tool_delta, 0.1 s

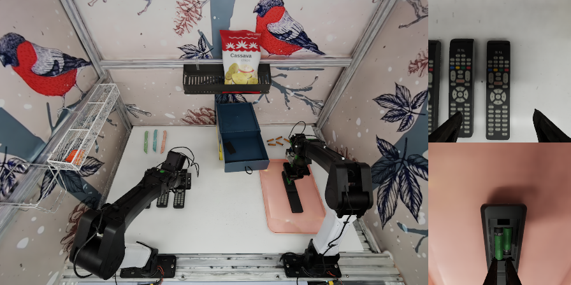R 355 827 464, 0 100 -1, 100 0 1, 11. L -166 774 423, -1 89 45, 100 1 0, 80. Camera 880, -1 77 64, 100 1 0

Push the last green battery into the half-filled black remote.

R499499506500500499494 L500500500500500500501
